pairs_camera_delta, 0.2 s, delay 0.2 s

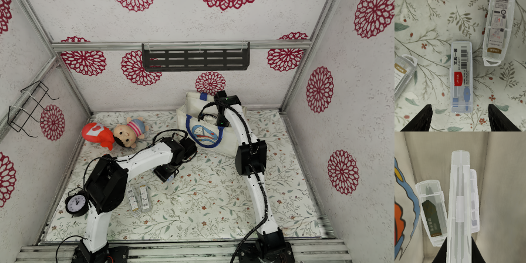R 108 -3 1040, -10 45 89, 31 -83 46, 19. L -143 174 920, -33 39 86, 60 -61 51, 67. Camera 892, -1 -63 -77

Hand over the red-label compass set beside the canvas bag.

R: position x=-2 y=-5 z=-2 rotation rx=+0.6 ry=-0.3 rz=+0.1 grip=+17 | L: position x=+4 y=+20 z=+26 rotation rx=+0.0 ry=-0.2 rz=-0.4 grip=+1
